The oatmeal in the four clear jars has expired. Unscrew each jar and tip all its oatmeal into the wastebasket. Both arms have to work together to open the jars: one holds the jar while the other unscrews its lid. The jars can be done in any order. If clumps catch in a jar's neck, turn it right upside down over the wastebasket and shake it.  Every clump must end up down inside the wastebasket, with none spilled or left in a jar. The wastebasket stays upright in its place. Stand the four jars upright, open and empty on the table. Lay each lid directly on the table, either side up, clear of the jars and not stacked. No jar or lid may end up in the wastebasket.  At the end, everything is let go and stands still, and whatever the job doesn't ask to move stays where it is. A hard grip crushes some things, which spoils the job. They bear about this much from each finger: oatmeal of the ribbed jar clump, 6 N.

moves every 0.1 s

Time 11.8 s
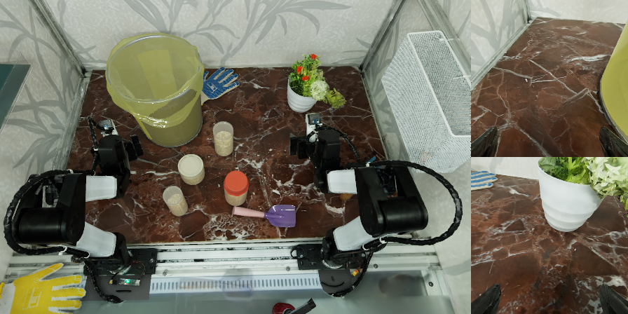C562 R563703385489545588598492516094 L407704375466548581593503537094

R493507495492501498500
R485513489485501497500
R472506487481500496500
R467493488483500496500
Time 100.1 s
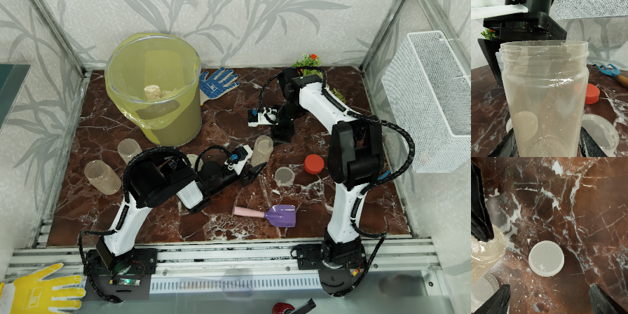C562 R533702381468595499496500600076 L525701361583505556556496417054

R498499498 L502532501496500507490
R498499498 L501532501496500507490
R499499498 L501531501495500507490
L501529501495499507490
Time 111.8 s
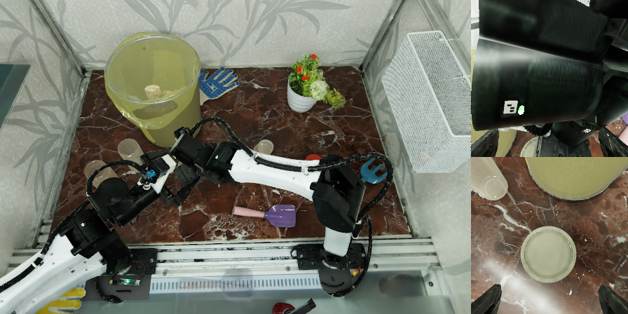C562 R475690346467584542578499562093 L473658333568516572570517430093

hold
hold
hold
hold
hold
hold
hold
L499502501
L499501501
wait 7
R492509506501499501500 L491509492496499505500
R484519512501499503500 L482517484492498510500
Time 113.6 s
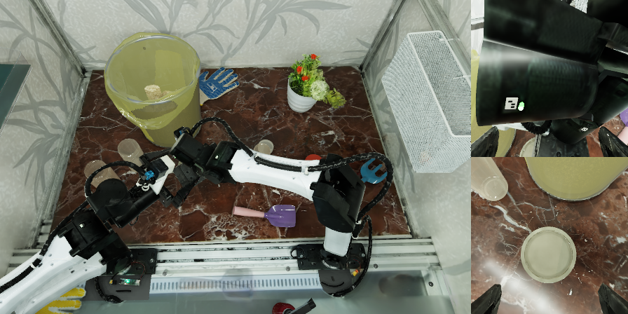C562 R474690347466584543578500562093 L472658332568516571570517430093

R482524514501499503500 L481504479491500508500
R483530514 L485488477492503505500
R485528511 L489479478493505503500
R487524510 L494475484493505503500
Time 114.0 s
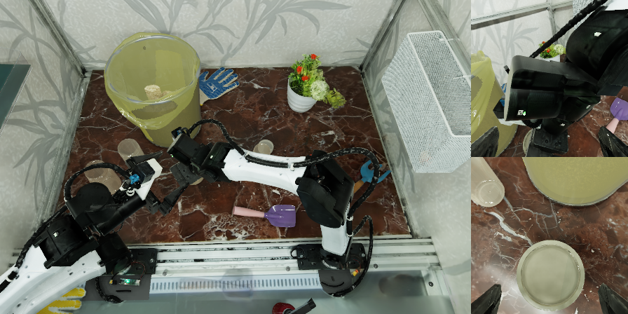C562 R471697351465583543579501562093 L468650326569519570568515429093

R488523510500498500500 L499474491492504504500
R491521509 L502479495492504504500
R493519508 L504486496492504504500
R496515504500499499500 L501494495493503504500
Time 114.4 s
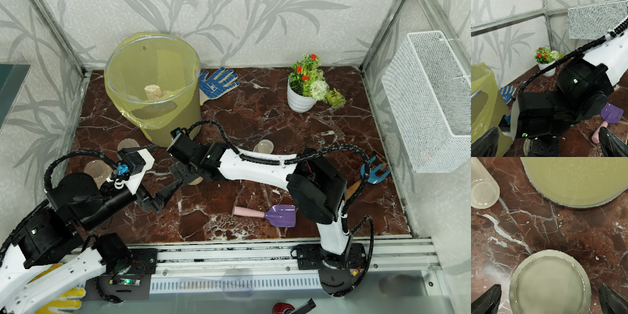C562 R469701353465583543578501562093 L468639324571521567566512426093

R497513502500499498500 L500495494494503503500
R498512501500499498496 L500499496495502502500
R498512501 L501504498496501502500
R499512500 L501508499496501503500
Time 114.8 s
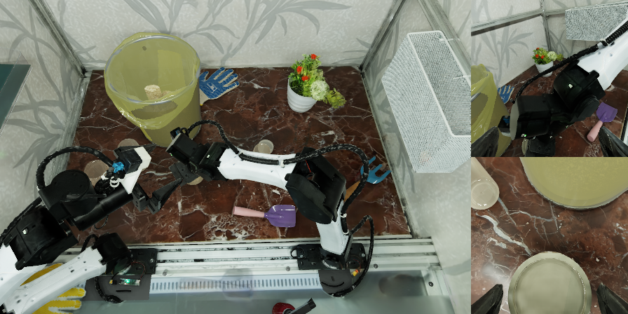C562 R469701353465583543578501562090 L468637323572522565565511425093

R498512500 L501507500497501503500
R498512500 L501506500497501503500
R499510500 L501505500498501502500
R500506500 L501504500
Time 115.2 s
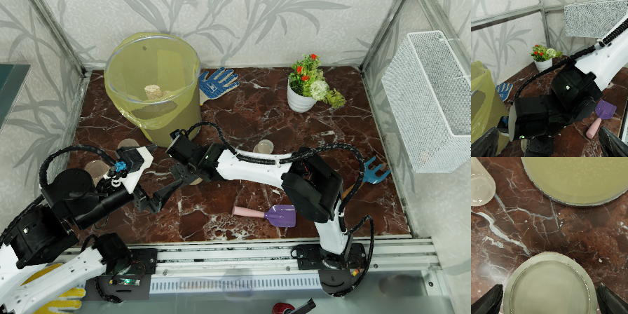C562 R469704353466584542578500562090 L468638323572525565564510424093

L501502500
hold
hold
hold
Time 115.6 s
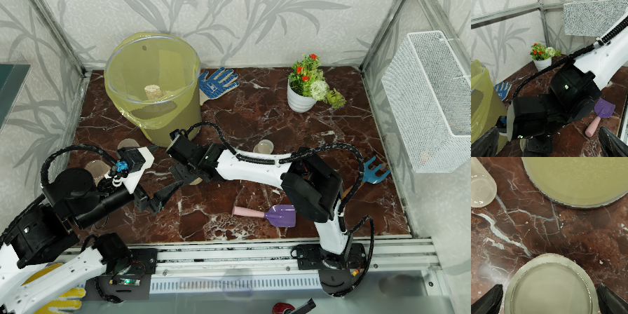C562 R468704354466584543578500563090 L468639322572526564564510424093

R502501500500500499460
R502502500500500499460
R502502499500500499460
R502502499500500499460
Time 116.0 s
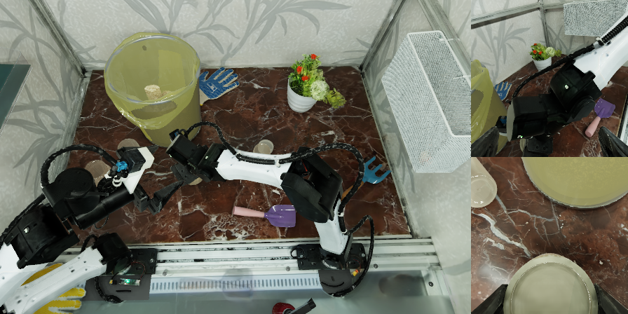C562 R468704354466584543578500563080 L468639322572526564564510424093

R502502500500501499460
R505497498499500498490
R507492496498500497490
R504478493496499499490
R500465490494497502490
R504453487493497507490
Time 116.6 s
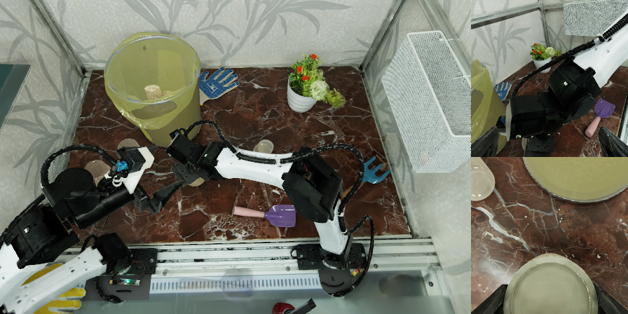C562 R470703352468586539577499564080 L468639322572526564564510424093

R506441486493497513490
R509437488494498515490
R509435487494498517490
R509441483493498516490
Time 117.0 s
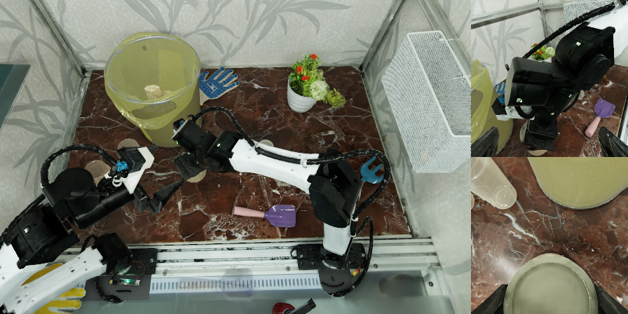C562 R472687350458584535575511565080 L468639322572526564564510424093

R507450480492498515490
R507451478492498515490
R508448478492498515490
R508448479493498515490
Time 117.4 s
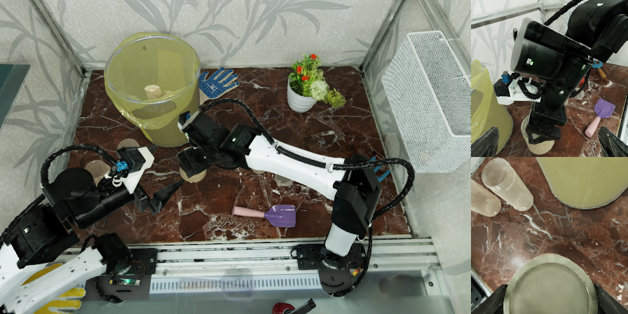C562 R475676346450581529573522565080 L468639322572526564564510424093

R508444480494499516490
R508440480494499518490
R507441482495499518490
R507439483496499518490
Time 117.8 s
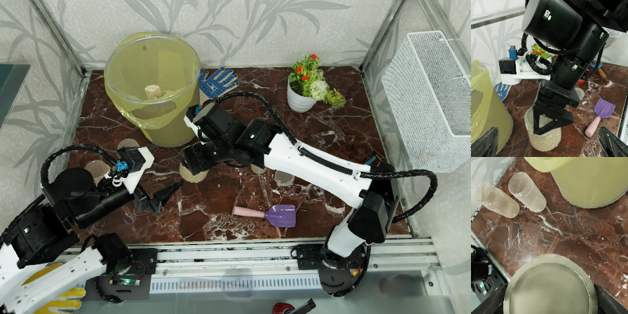C562 R478665342441577525570533563080 L468639322572526564564510424093

R506442484496499517490
R504445485497499516490
R503448486497498515490
R502457489498498513490
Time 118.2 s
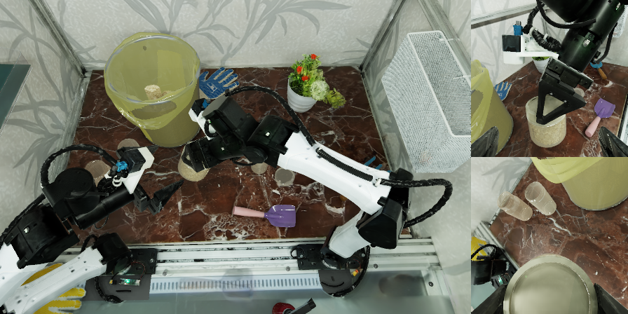C562 R480657339435573523567540562080 L468639322572526564564510424093

R502460490498498512490
R502462490499499512490
R502461490499499512490
R502459490500499512490
